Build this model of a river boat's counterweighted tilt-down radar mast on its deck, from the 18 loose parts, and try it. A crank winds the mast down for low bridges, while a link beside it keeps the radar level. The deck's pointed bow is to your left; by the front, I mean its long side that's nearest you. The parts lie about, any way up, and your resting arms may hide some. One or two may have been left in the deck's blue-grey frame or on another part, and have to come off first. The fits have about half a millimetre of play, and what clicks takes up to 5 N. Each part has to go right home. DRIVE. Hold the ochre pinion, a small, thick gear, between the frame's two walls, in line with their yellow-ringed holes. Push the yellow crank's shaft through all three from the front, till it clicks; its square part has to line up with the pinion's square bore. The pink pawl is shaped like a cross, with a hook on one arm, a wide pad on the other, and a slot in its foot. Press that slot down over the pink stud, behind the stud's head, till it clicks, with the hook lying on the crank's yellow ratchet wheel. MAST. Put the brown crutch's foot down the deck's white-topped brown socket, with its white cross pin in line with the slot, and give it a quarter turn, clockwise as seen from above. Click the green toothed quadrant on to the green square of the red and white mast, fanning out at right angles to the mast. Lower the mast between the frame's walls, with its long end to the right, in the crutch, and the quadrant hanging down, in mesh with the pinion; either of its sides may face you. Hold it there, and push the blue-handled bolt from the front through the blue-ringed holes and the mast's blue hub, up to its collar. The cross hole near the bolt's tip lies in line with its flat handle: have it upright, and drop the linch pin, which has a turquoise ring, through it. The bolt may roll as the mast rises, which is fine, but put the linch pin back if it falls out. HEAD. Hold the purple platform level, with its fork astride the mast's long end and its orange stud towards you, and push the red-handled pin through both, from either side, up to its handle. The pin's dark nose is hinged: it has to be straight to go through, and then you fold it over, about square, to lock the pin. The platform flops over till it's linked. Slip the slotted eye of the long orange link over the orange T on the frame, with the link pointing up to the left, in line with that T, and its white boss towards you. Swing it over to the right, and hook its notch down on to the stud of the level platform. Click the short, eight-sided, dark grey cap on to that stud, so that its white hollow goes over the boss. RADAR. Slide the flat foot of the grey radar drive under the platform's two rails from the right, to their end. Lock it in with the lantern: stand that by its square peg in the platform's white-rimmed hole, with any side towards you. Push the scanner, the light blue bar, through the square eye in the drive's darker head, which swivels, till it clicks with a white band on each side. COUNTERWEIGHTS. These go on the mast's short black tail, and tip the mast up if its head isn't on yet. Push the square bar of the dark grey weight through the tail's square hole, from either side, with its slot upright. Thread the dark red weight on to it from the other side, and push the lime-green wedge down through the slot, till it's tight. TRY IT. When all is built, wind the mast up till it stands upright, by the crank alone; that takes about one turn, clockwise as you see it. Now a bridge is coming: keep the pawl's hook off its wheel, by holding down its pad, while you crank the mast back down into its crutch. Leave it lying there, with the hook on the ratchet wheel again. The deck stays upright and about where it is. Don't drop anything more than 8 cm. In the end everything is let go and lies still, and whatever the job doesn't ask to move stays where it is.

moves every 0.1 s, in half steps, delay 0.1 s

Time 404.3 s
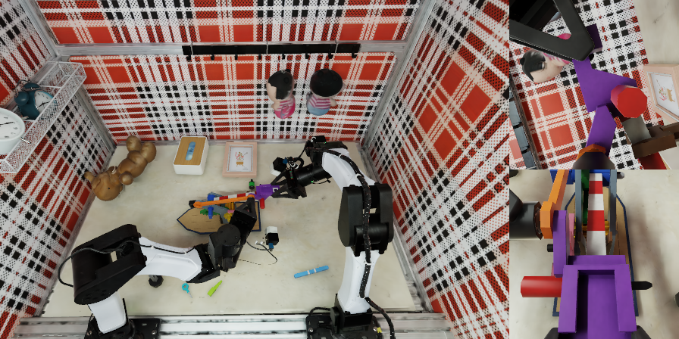C550 R513680376418556495493500600040 L498676362532510594472596500024

L500498497
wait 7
L500498503
hold
hold
hold
L499498514
L498498517
L498498520
L500498518
L500498518
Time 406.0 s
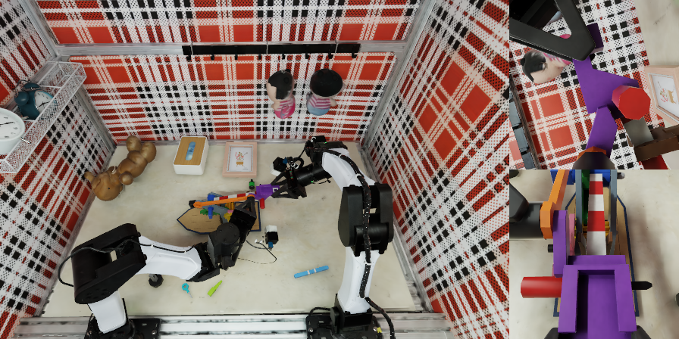C550 R513679376418556495493500600040 L498675363533509594473596500024

L500500518
L500500518
L500500518
R499502496 L500500518
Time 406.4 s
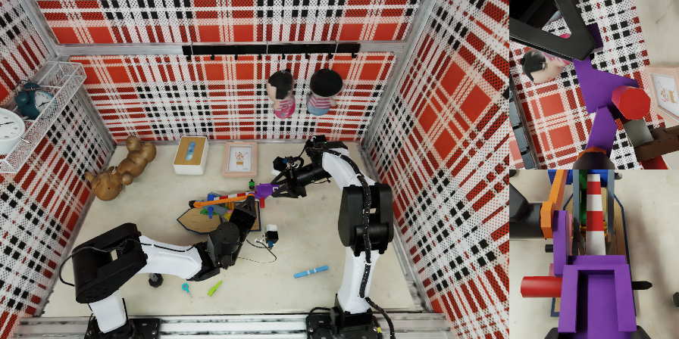C550 R513679377418556495493499600040 L498675363533509594473596500024

R499502496 L500500518
R499502496 L500500518
R501502494 L500500518
R501502494 L500500518
R501502494 L500500518
R501502494 L498498517
R501502494 L498500517
R501502494 L500500500
R501502494
R500502497
R500502497
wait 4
L502500499
L503500495500502500490
L503500495
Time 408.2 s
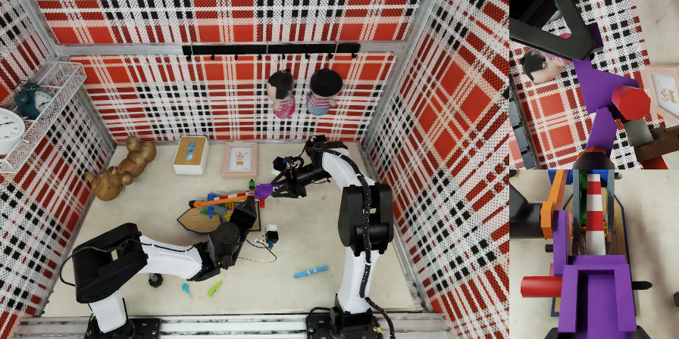C550 R513679376418556495494499600040 L498675363532509594473596500024

L502500493
L502500493
L501500492
L501500492
L501500489
L501500489
L501500489
L500500490
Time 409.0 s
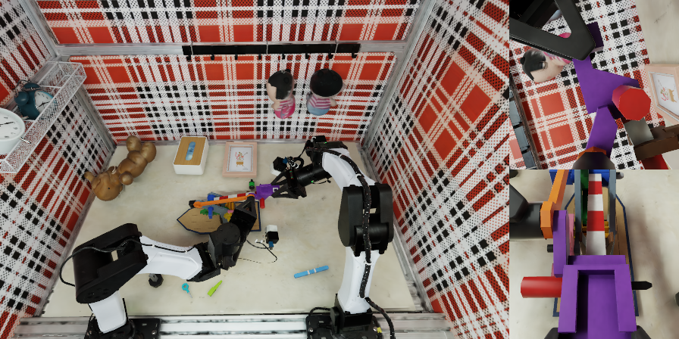C550 R513680376418556495494500600040 L498675363532509594473596500024

L498500491
L498500491
L498500491
L499500493
L498498494
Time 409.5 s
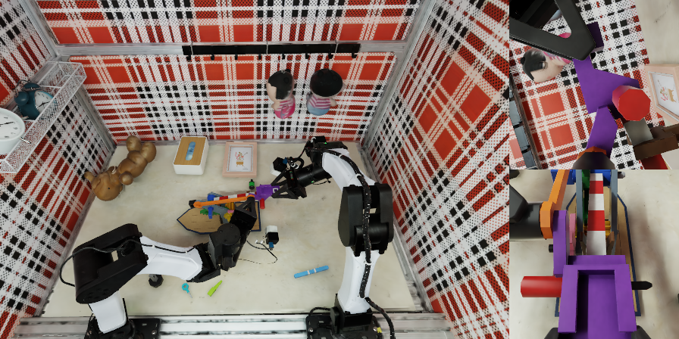C550 R513680376418556494493501600040 L498676362532509594473596500024

R501498504 L499500496
R501498504 L499500496
R501498504
R501498504
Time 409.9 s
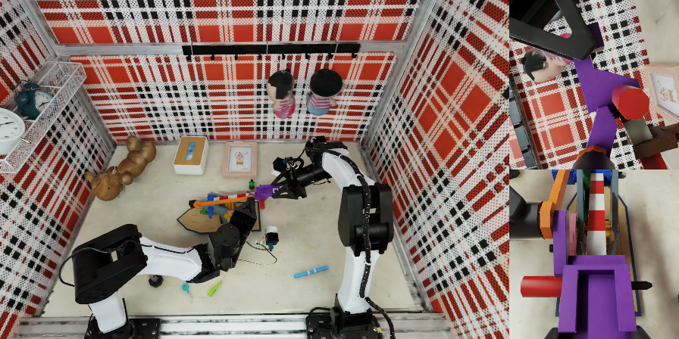C550 R513680376418556494493501600040 L498676362533509594473596500024

R499498506
R499498506
R501498504
R499498506
R499498506
R499498506
R501498504
R501498504
R499498506
R498498504
R500498503
R501498504
R500498503
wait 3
L499500506
L499500506
hold
L500500503
L498500517
L498500520
L501498520
L501498520
L501498523
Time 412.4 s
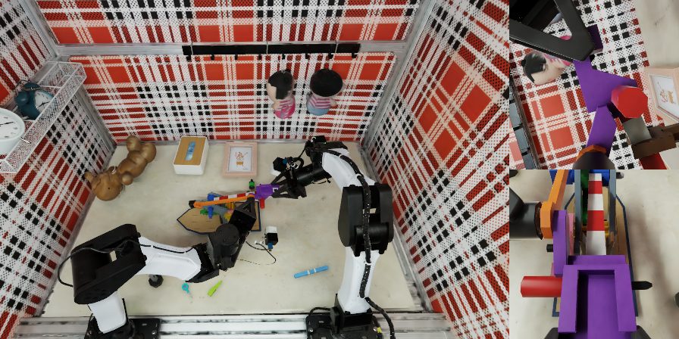C550 R513680376418556495493499600040 L498676362533509594472596500024

L501498523
L499498524
L502498524
L501498523
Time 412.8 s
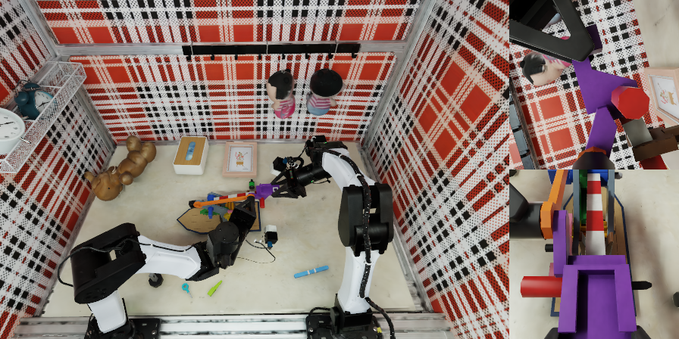C550 R513680377418556495493499600040 L498676363534510594472596500024

R500500497 L499498524
R501500494 L501498523
R501500494 L501498523
R501500494 L501498523
R501500494 L499498524
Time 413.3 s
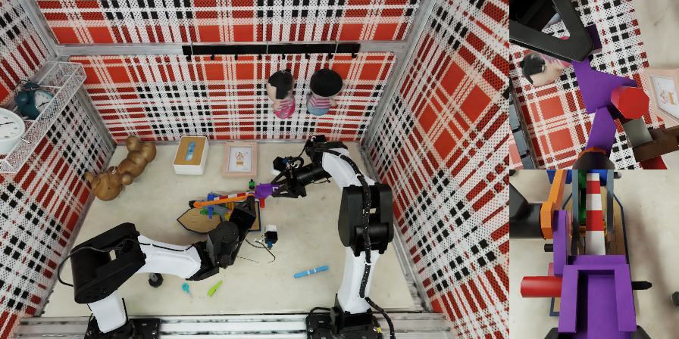C550 R513680377418557496494499600040 L498676363534510594472596500024

R501500494 L500500500500500500490
R501500494
R501500494
R501500494
R501500494
R501500494
R501500494
R501500494
R501500494
R501500494
R499500496
R499500496
R499500496 L500500500
R499500496 L502500496
R499500496 L502500496
L502500496
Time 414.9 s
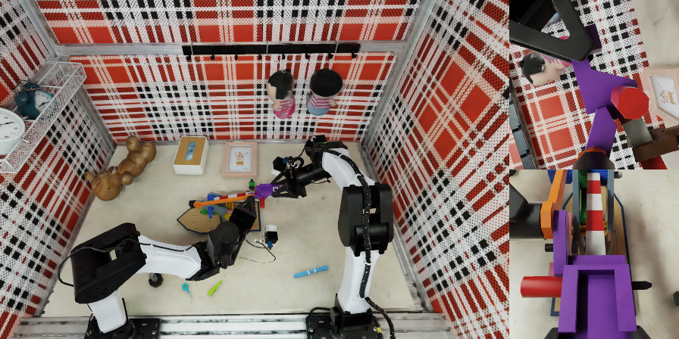C550 R514680377418557495494500600040 L498676363533510594472596500024

L501500494
L501500494
L501500494
L502500496
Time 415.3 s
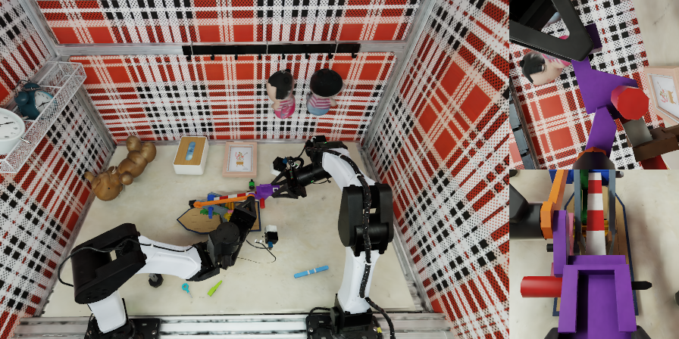C550 R514680376418557495494500600040 L498676363533510594472596500024

L502500496
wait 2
L500500500500500500520
L498500501500500500520
L498500501500500500518
R499500506
R501500504
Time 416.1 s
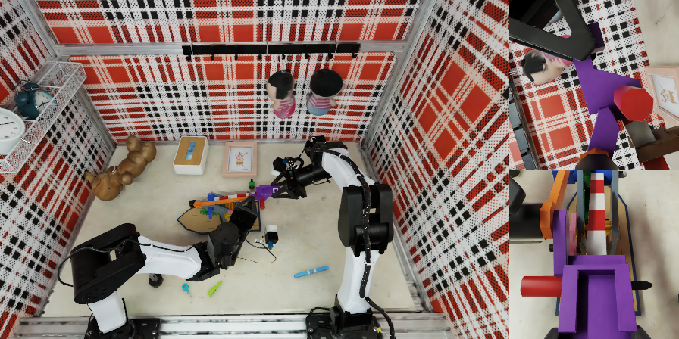C550 R513680376418557494493501600040 L498675363533510594472596500042

R501500504
R501500504
R501500504
R501500504
R501500504
R501500504
R500500503
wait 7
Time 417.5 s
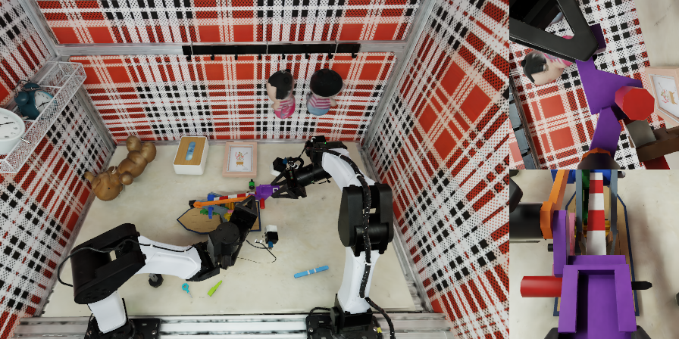C550 R513680376418557494493500600040 L498675363533510594472596500042

hold
R500500500499500498520
R500500497498500501520
R502500499500500500519
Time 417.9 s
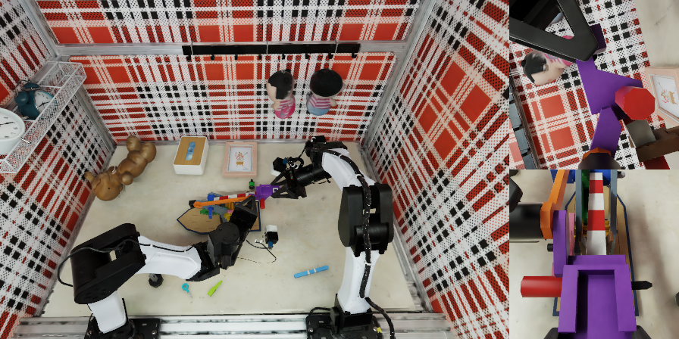C550 R513680376418557495493499600049 L498675363533510594472596500042

hold
hold
hold
R499498498500500500535 L496502493
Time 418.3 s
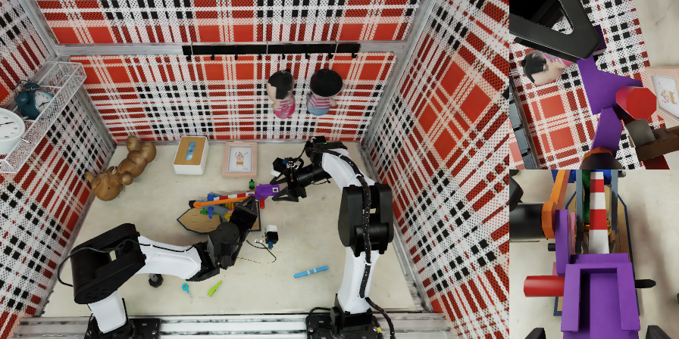C550 R513680376418557494493500600059 L498675363533510594472596500042

R499498498500500500535 L496502485
R496504498501500494520 L491500474
R495508497501500486500 L488494466
R491518495504502476500 L486490462
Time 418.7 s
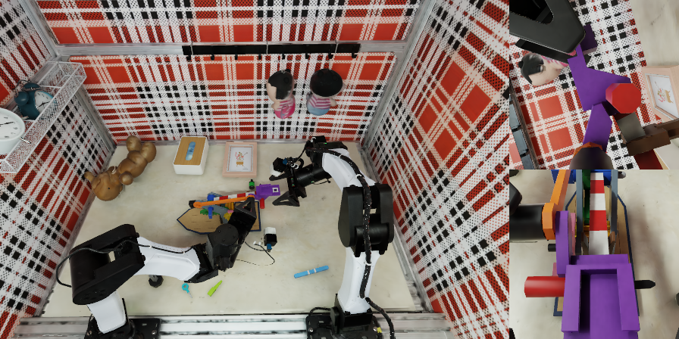C550 R513680376418557495493499600093 L497676360534511593471596500042

R486524493506502469500 L485490463
R490522498505502475500 L485494476
R495524504505504472500 L486494480
R498528507505506472500 L487494482
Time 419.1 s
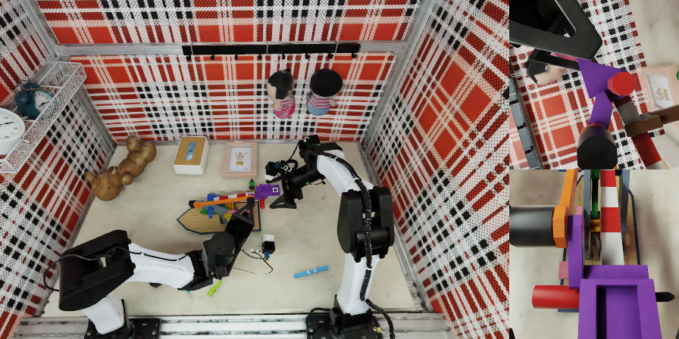C550 R511681373424565495492498600093 L496675356535510593471596500042

R498528504505506472500 L488494479
R494524502505504472500 L490496482
R497522505507504474500 L490498485
R498522507505506475500 L491498489
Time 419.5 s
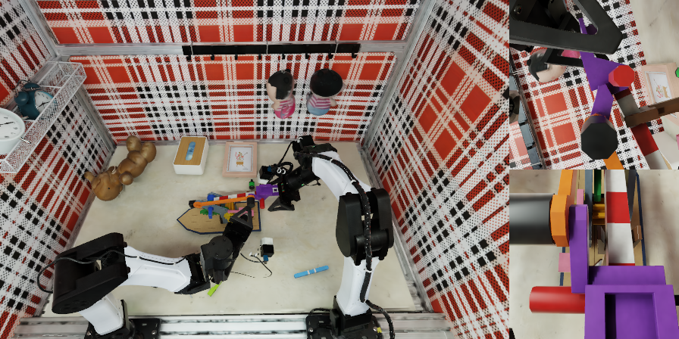C550 R510684372432573496492498600093 L495675353535510593472596500042

R499520508506506476500 L491498492
R501518507506506479500 L493496495
R501514507506504485500 L495498497
R502510509504504489500 L496500498
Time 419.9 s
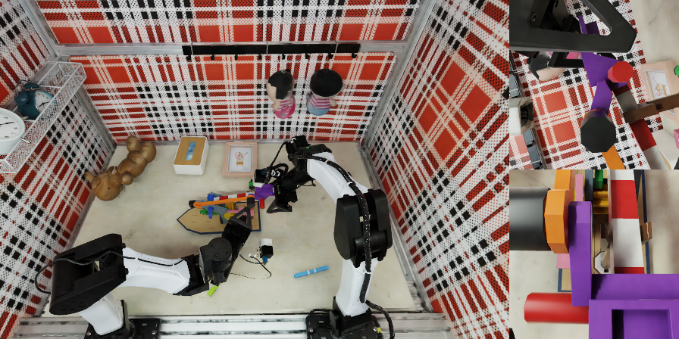C550 R509686372439579498492497600093 L494675352534510593472596500042

R502508509504504492500 L497500497
R502506509503504495500 L497500497
R499504508503502495500
R499504506
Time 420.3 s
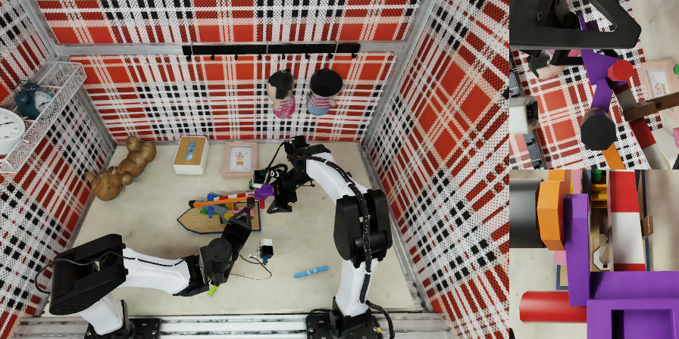C550 R510687372441581499493496600093 L494675352534510594472596500042

R498502504
R498500504
R500500503
hold
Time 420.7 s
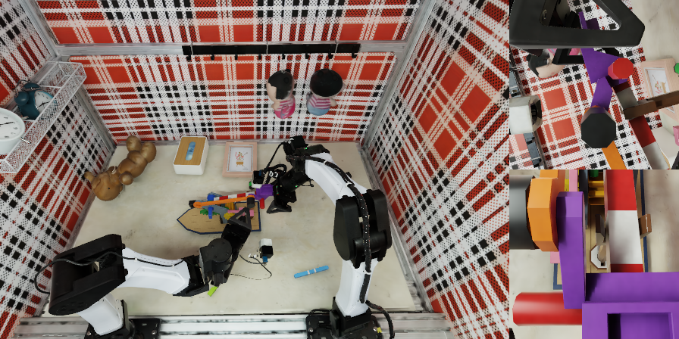C550 R510687373443582500493496600093 L494675352533509594472596500042

hold
R497498503
R494498502
R488496502
R486496502
R484494503
R484492506
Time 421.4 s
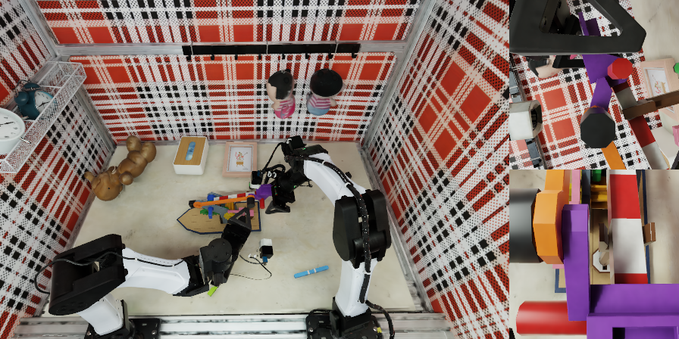C550 R508687372443582499493496600093 L494675352533510594472596500042

R485492507
R485494507
R485496507
R482494507
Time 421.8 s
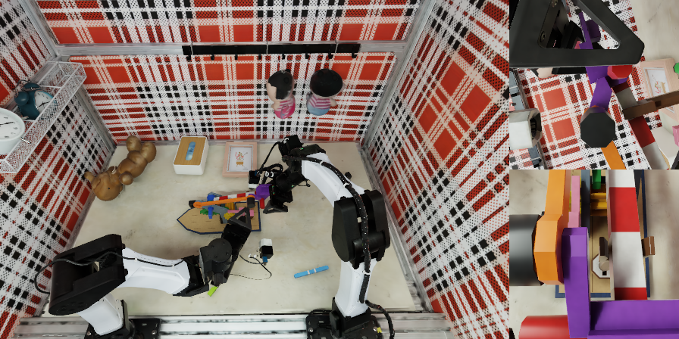C550 R507686372443582500493496600093 L494675352533510594472596500042

R481494505
R481494505
R485498504
R488498505
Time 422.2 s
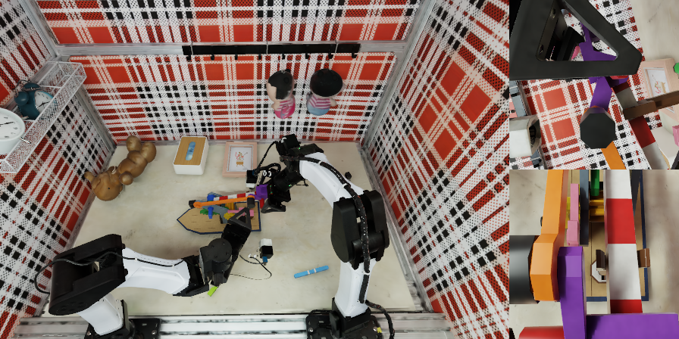C550 R505685372444583500494496600093 L494675352533510594472596500042

R491500505
R492500506
R492500506
R492500506
R493502504
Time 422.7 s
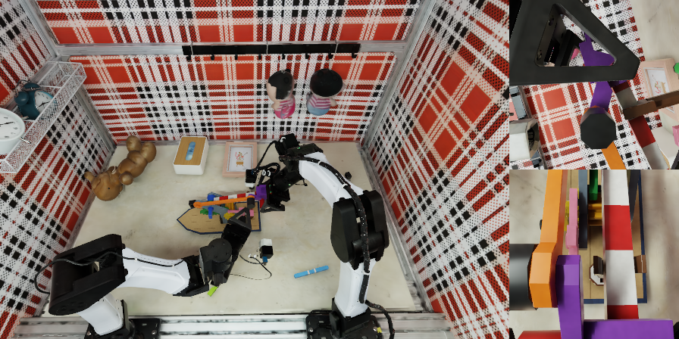C550 R504685372443582501493495600093 L494675352533510594472596500042

R496508501
R498510501
R500508500
hold
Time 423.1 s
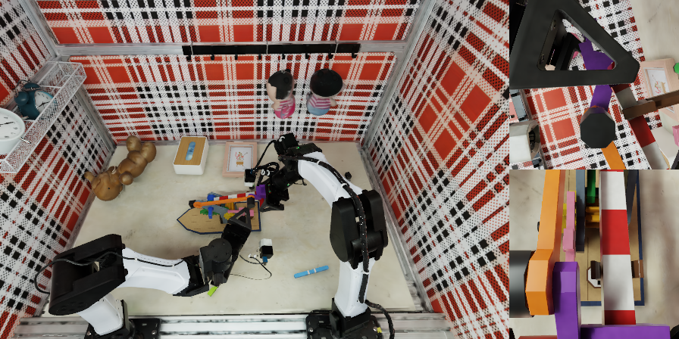C550 R504685373443582500493495600093 L494675352533510594472596500042

hold
hold
hold
hold
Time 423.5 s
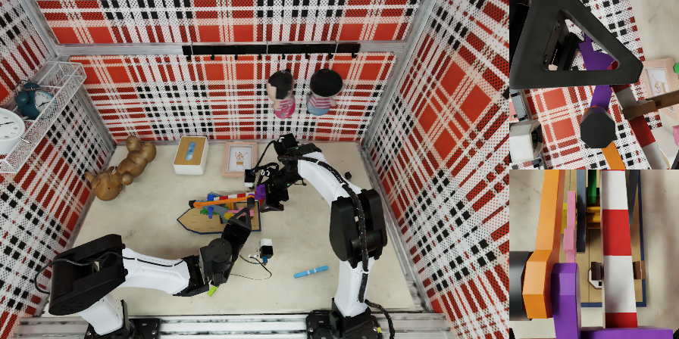C550 R504685373443582500493495600093 L494675352533510594472596500042

hold
R500500500500502500485
R500500500500502500485
R502500499500502500491
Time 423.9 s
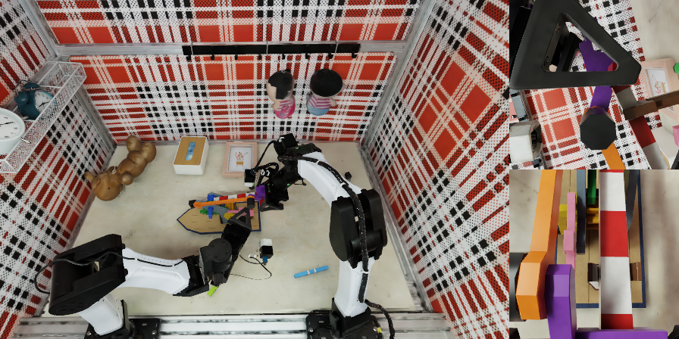C550 R503685373443582500493495600084 L494675352533510594472596500042

hold
hold
hold
hold
hold
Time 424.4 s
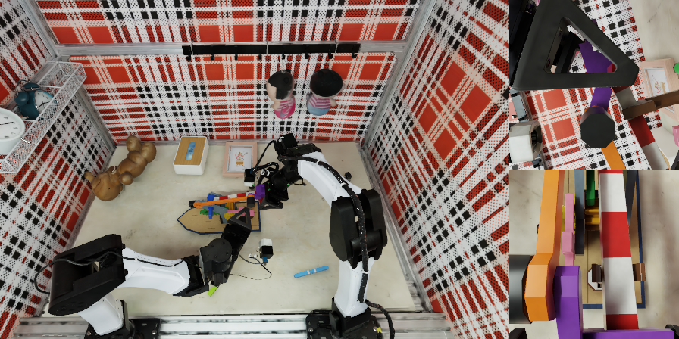C550 R503685373442582500494495600079 L494675352533510594472596500042

hold
hold
hold
hold
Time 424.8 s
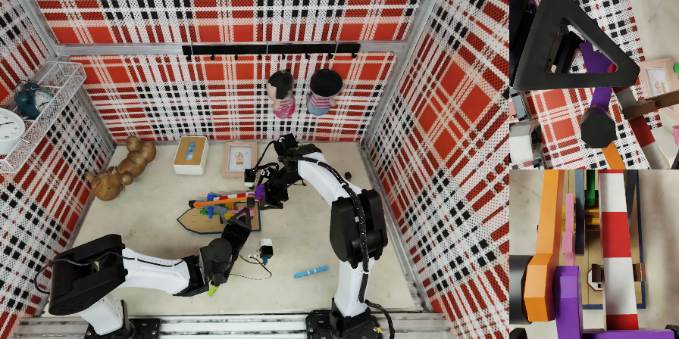C550 R503685373442582500494495600079 L494675352533510594472596500042

R502500499499500498515
R502500499499500498515
R502498499500500500509
hold
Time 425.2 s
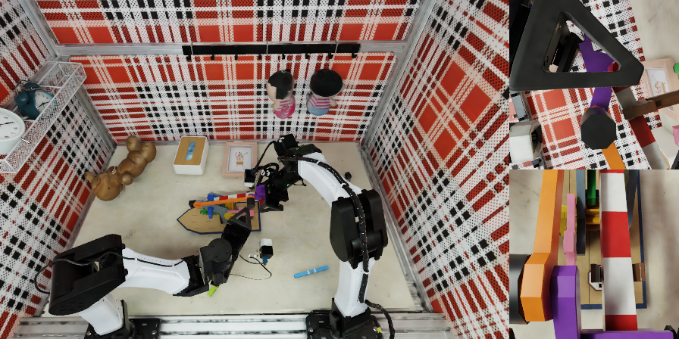C550 R503686373442582500494495600093 L494675352533510594472596500042

R508490501
R515482503
R522470505
R529456510
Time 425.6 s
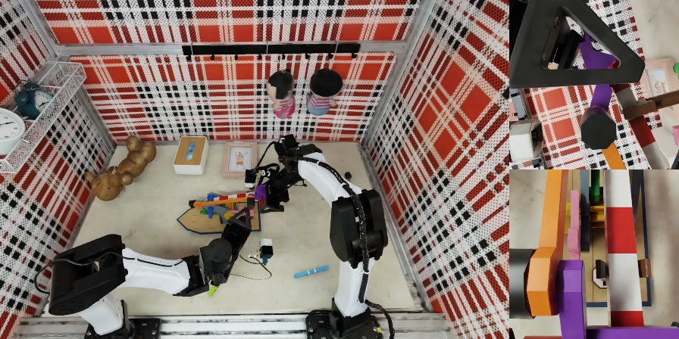C550 R505686372443582499494498600093 L494675352533510594472596500042

R531446516506498501500
R531448516506496501500
R530452514504494502500
R531460513501494502500
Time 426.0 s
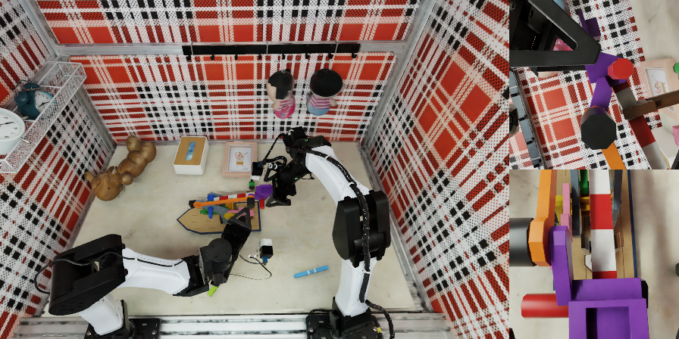C550 R510678375443582502496495600093 L494675352533510594472596500042

R529468513498494501500
R525478511497494503500
R516490507496494501500
R510496502494494502500
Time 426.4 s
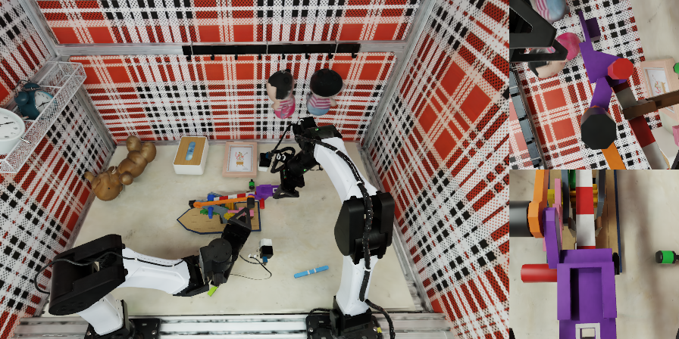C550 R515672377443582504496493600093 L494675352533510594472596500042

R503500503497494503500
R498502504497494503500
R497504505498494504500
R495504507498496504500
